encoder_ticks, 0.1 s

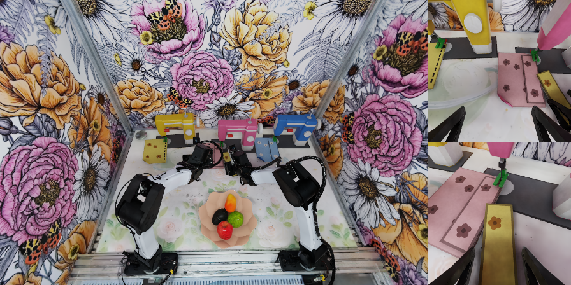R joints 32 124 66 17 10 8, 465 -39 24, 73 27 -63, 35 -94 1, 66. L joints -29 102 62 -3 -22 -21, 437 131 115, 76 0 -64, 2 -100 3, 93. Camera -136 68 912, 64 -2 -76, -2 -100 0
2409,3454,2802,2244,2162,2136,66,1717,3203,2749,2010,1798,1805,93

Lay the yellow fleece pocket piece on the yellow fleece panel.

2405,3374,2819,2148,2163,2141,84,1717,3205,2749,2011,1799,1807,94
